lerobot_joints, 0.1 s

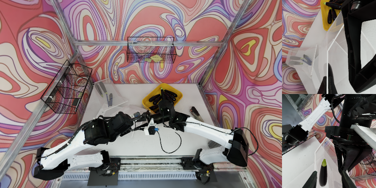R joints 54 79 61 1 -46 -65, 140 93 300, -19 96 -20, 58 28 77, 41. L joints -68 54 73 -70 -34 10, 171 148 300, 71 -25 -66, -67 -51 -53, 1. Camera -137 73 892, 64 -1 -77, -1 -100 0
{"right_j1.pos": 54.4, "right_j2.pos": 79.1, "right_j3.pos": 60.7, "right_j4.pos": 1.1, "right_j5.pos": -45.8, "right_j6.pos": -64.7, "right_grip.pos": 45, "left_j1.pos": -67.7, "left_j2.pos": 54.2, "left_j3.pos": 72.7, "left_j4.pos": -70.1, "left_j5.pos": -34.3, "left_j6.pos": 9.8, "left_grip.pos": 1}

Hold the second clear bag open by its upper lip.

{"right_j1.pos": 54.2, "right_j2.pos": 79.3, "right_j3.pos": 60.7, "right_j4.pos": 1.0, "right_j5.pos": -46.1, "right_j6.pos": -64.5, "right_grip.pos": 46, "left_j1.pos": -67.7, "left_j2.pos": 54.2, "left_j3.pos": 72.7, "left_j4.pos": -70.1, "left_j5.pos": -34.3, "left_j6.pos": 9.8, "left_grip.pos": 0}
